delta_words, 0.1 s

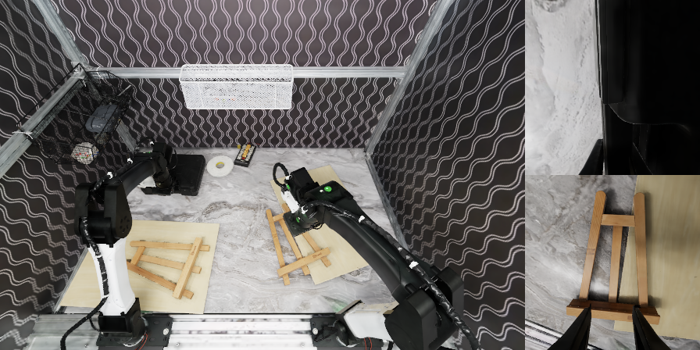R 105 639 316, -11 97 23, 91 0 42, 39. L -386 764 534, -16 96 21, 4 -21 98, 21. Camera 800, 0 78 63, 100 0 0

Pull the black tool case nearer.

R right 0 open 1 L right 4 down 2 near 54 tipnear 9 tipleft 1 close 11
